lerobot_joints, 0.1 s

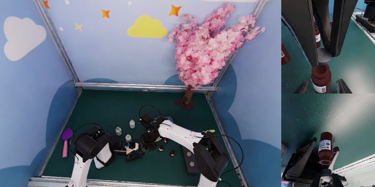R joints 44 105 76 -55 -22 101, 222 -20 87, -19 35 -92, -86 -51 -2, 17. L joints -33 126 29 73 56 18, 221 -6 24, -2 -97 -23, -100 1 3, 45. Camera -56 -1 860, 68 0 -73, -1 -100 0
{"right_j1.pos": 43.7, "right_j2.pos": 104.7, "right_j3.pos": 76.4, "right_j4.pos": -55.5, "right_j5.pos": -22.4, "right_j6.pos": 101.0, "right_grip.pos": 19, "left_j1.pos": -32.8, "left_j2.pos": 125.6, "left_j3.pos": 28.9, "left_j4.pos": 73.3, "left_j5.pos": 55.5, "left_j6.pos": 18.2, "left_grip.pos": 50}

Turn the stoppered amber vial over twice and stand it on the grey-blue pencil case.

{"right_j1.pos": 43.6, "right_j2.pos": 105.2, "right_j3.pos": 76.7, "right_j4.pos": -55.1, "right_j5.pos": -22.4, "right_j6.pos": 101.0, "right_grip.pos": 0, "left_j1.pos": -33.1, "left_j2.pos": 124.9, "left_j3.pos": 29.5, "left_j4.pos": 72.9, "left_j5.pos": 55.1, "left_j6.pos": 18.6, "left_grip.pos": 50}
